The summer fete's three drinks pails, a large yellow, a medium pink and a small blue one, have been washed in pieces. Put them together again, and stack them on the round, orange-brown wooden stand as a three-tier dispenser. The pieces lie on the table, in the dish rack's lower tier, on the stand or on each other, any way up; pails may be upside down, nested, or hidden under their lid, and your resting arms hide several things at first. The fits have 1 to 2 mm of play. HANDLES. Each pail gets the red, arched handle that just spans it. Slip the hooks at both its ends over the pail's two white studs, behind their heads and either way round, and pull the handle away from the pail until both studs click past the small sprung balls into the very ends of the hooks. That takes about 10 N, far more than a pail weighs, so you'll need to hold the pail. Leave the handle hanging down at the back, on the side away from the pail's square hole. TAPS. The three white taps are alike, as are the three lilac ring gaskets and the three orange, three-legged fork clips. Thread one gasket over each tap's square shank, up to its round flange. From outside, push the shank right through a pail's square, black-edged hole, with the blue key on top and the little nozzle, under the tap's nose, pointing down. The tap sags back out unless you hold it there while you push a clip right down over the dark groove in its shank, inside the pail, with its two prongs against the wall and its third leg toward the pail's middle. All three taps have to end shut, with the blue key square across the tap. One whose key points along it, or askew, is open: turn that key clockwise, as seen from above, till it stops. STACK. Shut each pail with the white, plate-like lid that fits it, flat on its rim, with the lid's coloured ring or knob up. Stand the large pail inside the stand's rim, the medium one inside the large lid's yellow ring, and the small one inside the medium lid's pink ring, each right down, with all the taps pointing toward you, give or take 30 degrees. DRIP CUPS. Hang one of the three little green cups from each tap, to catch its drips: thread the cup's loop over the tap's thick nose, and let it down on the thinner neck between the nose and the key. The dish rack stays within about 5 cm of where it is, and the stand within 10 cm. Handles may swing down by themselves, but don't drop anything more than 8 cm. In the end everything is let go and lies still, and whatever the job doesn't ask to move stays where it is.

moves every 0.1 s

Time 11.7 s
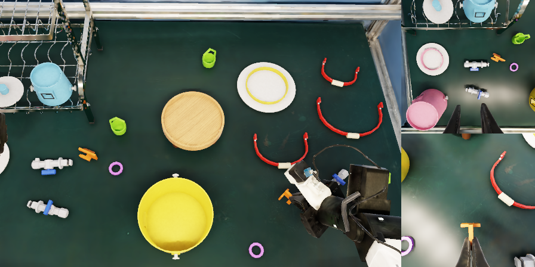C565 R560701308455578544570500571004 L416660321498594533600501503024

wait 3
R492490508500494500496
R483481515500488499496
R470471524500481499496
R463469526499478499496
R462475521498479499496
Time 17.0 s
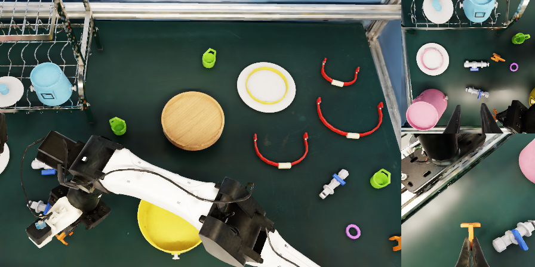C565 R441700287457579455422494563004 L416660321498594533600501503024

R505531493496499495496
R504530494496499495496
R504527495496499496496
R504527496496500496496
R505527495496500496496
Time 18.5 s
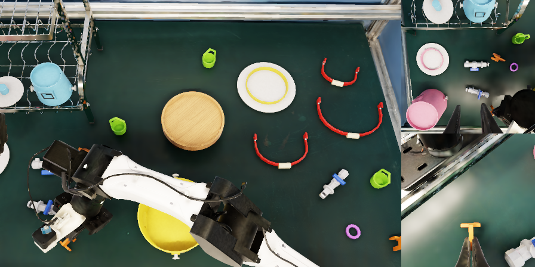C565 R441708286458577452422496562004 L416660321498594533600501503024

R504508500500501497496
R504508501500501497496
R504508501500501497496
R504508501500501497496
R504508501500500497496
R504508501500500497496
R504507501500500497496
R504507501500501497496
R504507501501501497496
R504507501501500497496
R504507501501500497496
R504507500501500497496
R504507501501500497496
R504507500501500497496
R503506500500500497496
R503506500
R502503500500500499496
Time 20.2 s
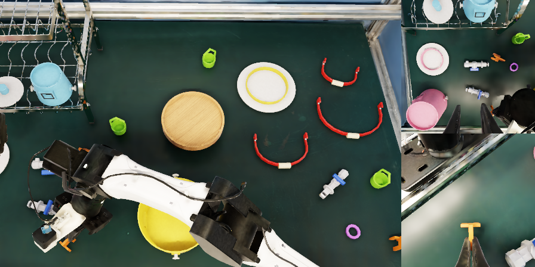C565 R441708285458577451421497562004 L416660321498594533600501503024

R500500500
R500500500500500500520
R500500500500500500520
R500499500500500500515
R494484500501500505500
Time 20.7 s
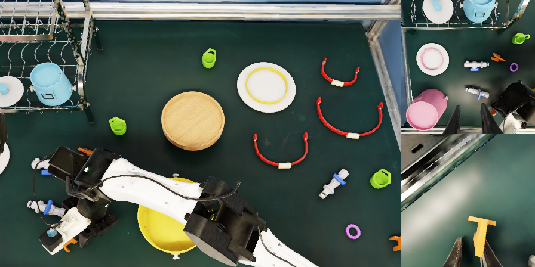C565 R444716285464579451422503562022 L416660321498594533600501503024

R489472502502500508500
R489472502502500508500
R493466506502500508500
R497460510502499508500
R502452516502502507500
R505445520503504506500
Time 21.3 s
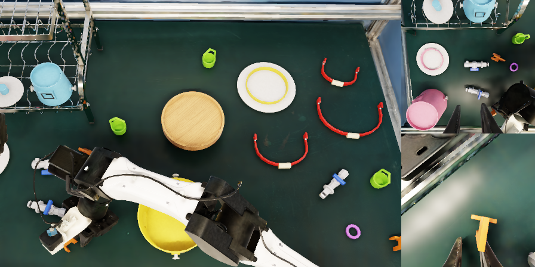C565 R445713285464579451422504562022 L416660321498594533600501503024

R502449522506511506511
R498457521508518505511
R495468516508523504506
R489475516508526505500
R486478515508527507500
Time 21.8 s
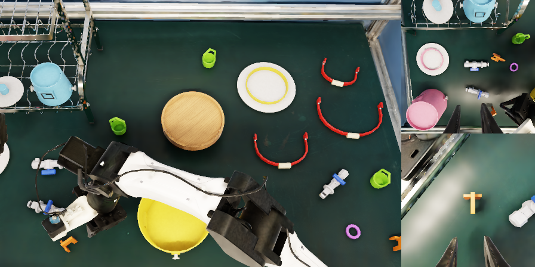C565 R450707290459583463436503577033 L416660321498594533600501503024

R485477513507528509500
R485473513507528512500
R484469515507529515500
R484467516506529517500
R483466516505529518500
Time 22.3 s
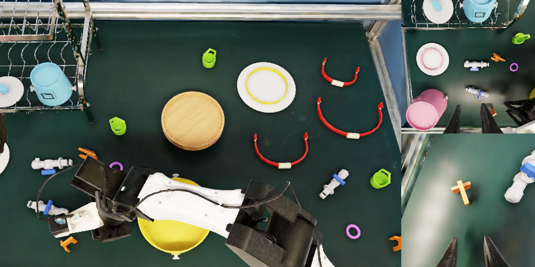C565 R453709291450585484467498594033 L416660321498594533600501503024

R483466516504528520500
R484466516504528521500
R482466516503528522500
R480466517502527524500
R472470519502525525500
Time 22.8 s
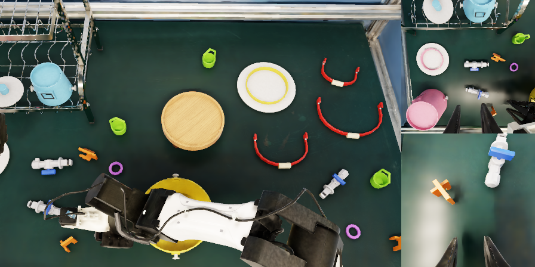C565 R455711292440580503500496600033 L416660321498594533600501503024

R468473520501522524500
R465473520502519523500
R470476516502513519500
R476486512501509514500
R480493510501506510500
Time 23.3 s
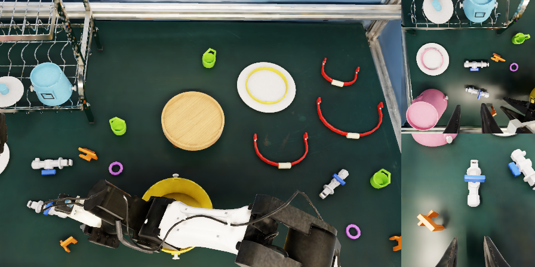C565 R448708296431571514519499598033 L416660321498594533600501503024

R481494509501504509500
R480492508502503509500
R478488509503503510500
R475485509503503511500
R475482509503503511500
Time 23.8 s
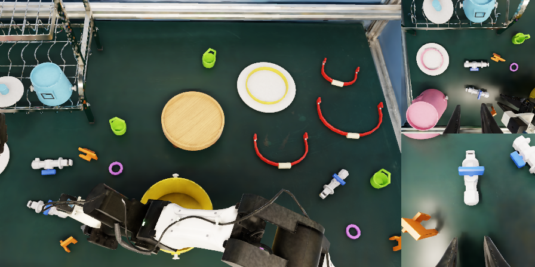C565 R447713297432571516523500597033 L416660321498594533600501503024

R477479509503502511500
R480478508504501511500
R481478508504501510500
R482479507504500510500
R483480507503500509500
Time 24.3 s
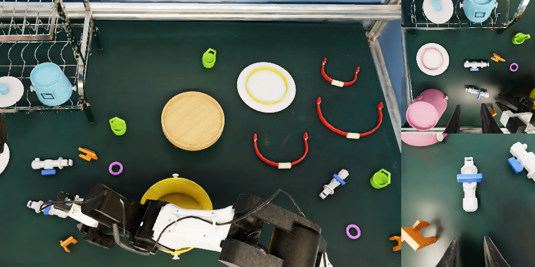C565 R445713297430569517524500597033 L416660321498594533600501503024

R485482506503500508500
R489486504502500506500
R494493502501500503500
R498499500
hold
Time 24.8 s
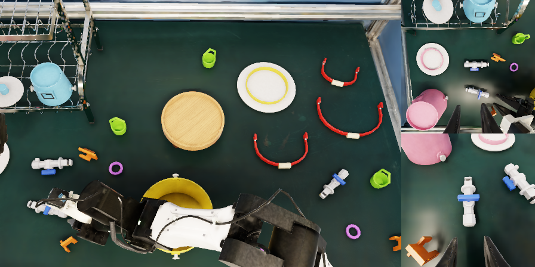C565 R441708299425563519524500597033 L416660321498594533600501503024

hold
hold
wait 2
R494505501
R488509502
R485511502
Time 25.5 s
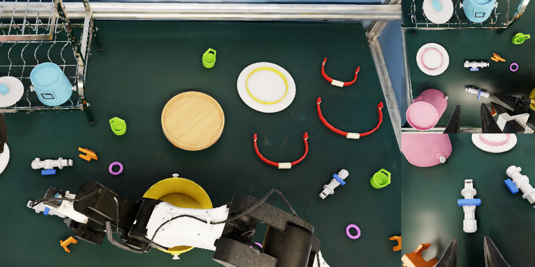C565 R439709299425563519524500597033 L416660321498594533600501503024

R488512502499500498500
R492509502
R494508502
R498507501
R499509501
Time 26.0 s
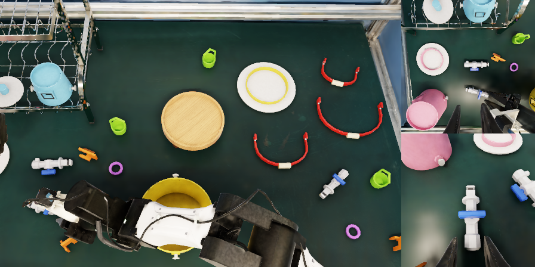C565 R434711300424563518524500597033 L416660321498594533600501503024

R499510501500500497500
R497510502
R498509501
R500507500
R502505500
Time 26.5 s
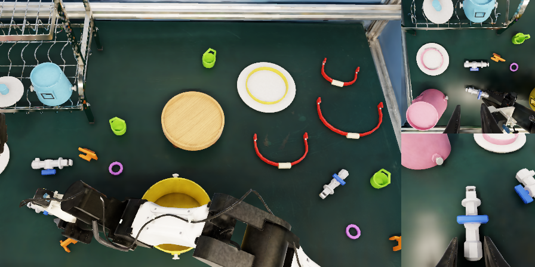C565 R432713300425563518524500597033 L416660321498594533600501503024

R503504500
R503504500
R503505500
R503504500
R502503500
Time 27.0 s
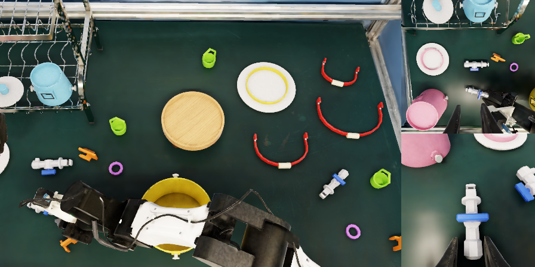C565 R433714300426564518524500597033 L416660321498594533600501503024

R501502500
hold
hold
hold
hold
hold
